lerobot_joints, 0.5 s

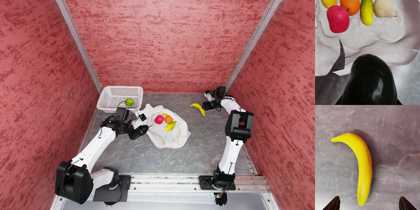R joints -9 124 100 -40 -12 -24, 521 -353 94, 47 13 -87, 30 -95 3, 68. L joints -15 69 53 -44 28 34, 254 152 171, 29 -57 -77, -85 -52 7, 44. Camera -125 56 883, 64 -1 -77, 0 -100 1
{"right_j1.pos": -8.9, "right_j2.pos": 123.6, "right_j3.pos": 100.5, "right_j4.pos": -40.0, "right_j5.pos": -12.2, "right_j6.pos": -24.0, "right_grip.pos": 75, "left_j1.pos": -14.9, "left_j2.pos": 69.0, "left_j3.pos": 52.8, "left_j4.pos": -44.5, "left_j5.pos": 28.4, "left_j6.pos": 34.2, "left_grip.pos": 48}

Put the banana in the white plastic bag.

{"right_j1.pos": -9.2, "right_j2.pos": 123.6, "right_j3.pos": 101.2, "right_j4.pos": -41.5, "right_j5.pos": -13.9, "right_j6.pos": -24.1, "right_grip.pos": 74, "left_j1.pos": -14.9, "left_j2.pos": 66.2, "left_j3.pos": 52.0, "left_j4.pos": -42.7, "left_j5.pos": 26.5, "left_j6.pos": 33.8, "left_grip.pos": 0}
